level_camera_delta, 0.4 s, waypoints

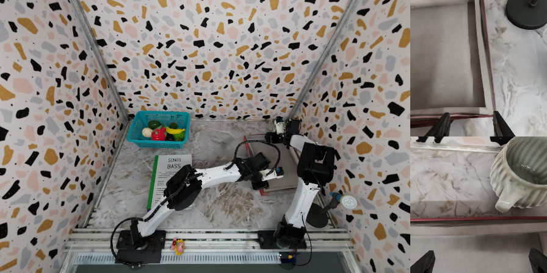R 447 794 683, -7 72 69, 100 1 9, 99. L 311 763 364, 68 73 6, 5 4 -100, 45. Camera 862, 2 76 65, 100 -2 0

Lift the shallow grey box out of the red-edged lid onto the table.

R500496504504499500501 L551511491495499492501
